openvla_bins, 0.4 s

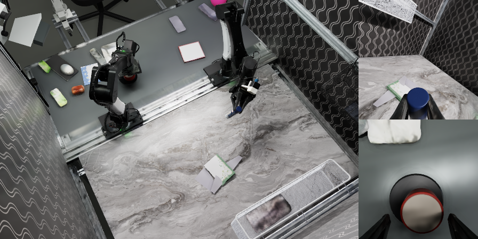R -261 -239 1614, -13 12 98, 94 -29 16, 78. L 248 -45 1329, -31 85 -43, -88 -43 -22, 24. Camera 1390, 0 -46 -89

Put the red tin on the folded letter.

128 133 137 129 128 128 216 128 128 128 128 128 128 45
